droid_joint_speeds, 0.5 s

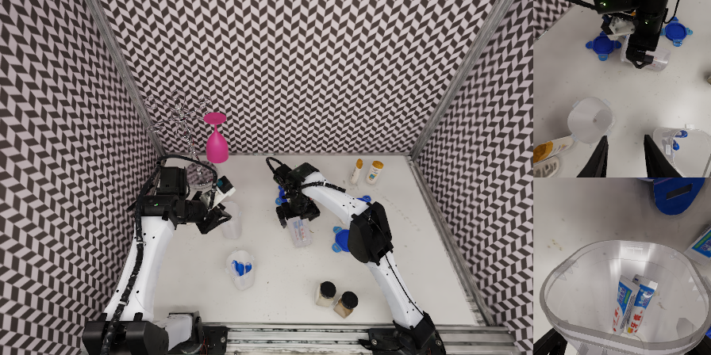R joints 38 141 131 -83 -1 22, 361 -14 54, -6 -2 -100, 28 -96 0, 93. L joints 1 70 71 -62 36 47, 282 212 241, 40 -57 -71, -82 -57 0, 33. Camera -112 75 887, 63 2 -78, 1 -100 -2

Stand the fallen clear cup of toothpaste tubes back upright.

[-0.01, 0.01, -0.04, 0.05, -0.01, -0.04, 0.07, 0.00, 0.00, 0.00, 0.00, 0.00, 0.00, 0.63]
